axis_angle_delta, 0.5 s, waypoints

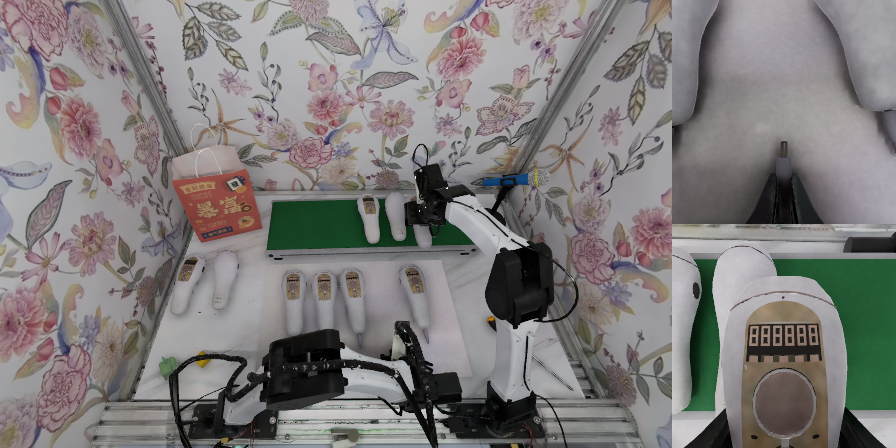R 507 -183 139, 52 0 -86, 2 -100 1, 63. L 154 -87 21, 74 -1 -67, -1 -100 0, 10. Camera -136 62 875, 64 1 -76, 0 -100 -1

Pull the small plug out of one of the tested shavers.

right position: 6.2 -4.1 -3.4; rotation: 0.83 0.48 -0.27 0.7; gripper: 3.3
left position: -0.1 0.1 -0.5; rotation: 0.40 0.91 0.09 1.2; gripper: 1.5
